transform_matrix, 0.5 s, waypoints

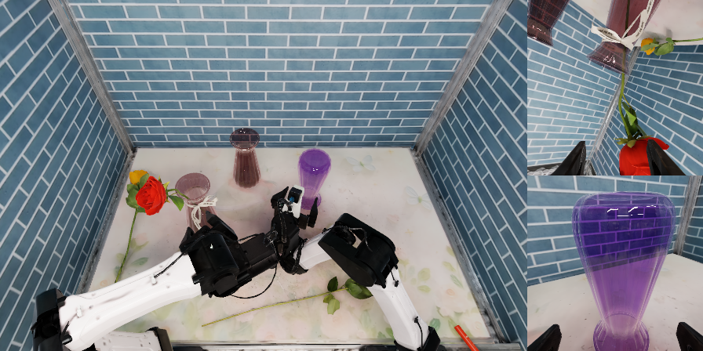R 433 -66 119, 90 -44 0, -44 -90 0, 92. L 237 196 290, 85 41 -34, -52 75 -40, 51. Camera -119 58 893, 64 -1 -77, -1 -100 0
right matrix: -0.001 -0.437 0.899 0.433 -0.002 -0.899 -0.437 -0.066 1.000 -0.003 0.000 0.119; gripper: 0.092
left matrix: -0.092 -0.523 0.848 0.237 -0.515 0.754 0.408 0.196 -0.852 -0.399 -0.339 0.290; gripper: 0.051

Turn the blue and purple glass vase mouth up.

right matrix: 0.021 -0.458 0.889 0.432 0.016 -0.888 -0.459 -0.072 1.000 0.024 -0.012 0.109; gripper: 0.093
left matrix: -0.090 -0.523 0.848 0.237 -0.518 0.752 0.409 0.196 -0.851 -0.402 -0.339 0.290; gripper: 0.052
